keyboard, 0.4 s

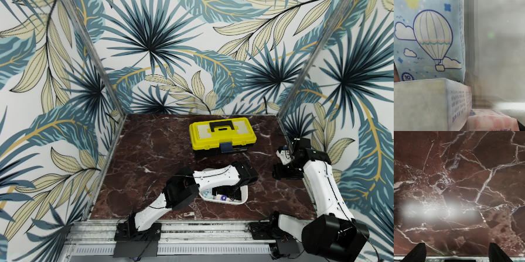R 408 726 318, -1 99 16, 100 1 1, 60. L 144 835 260, -14 99 -3, 98 14 -13, 88. Camera 880, 1 78 63, 100 -2 0

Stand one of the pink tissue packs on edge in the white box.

L> f1
